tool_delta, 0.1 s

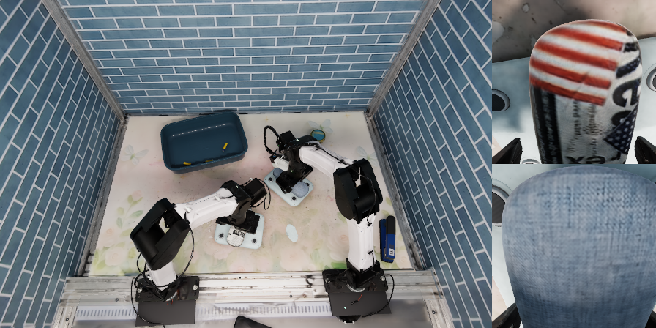R 170 950 476, 2 100 -4, 73 1 69, 87. L -40 941 307, 0 100 -1, 95 0 -30, 88. Camera 980, -1 86 51, 100 1 0

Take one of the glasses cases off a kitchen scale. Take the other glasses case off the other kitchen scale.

R509502494498505502495 L505503505499501500495
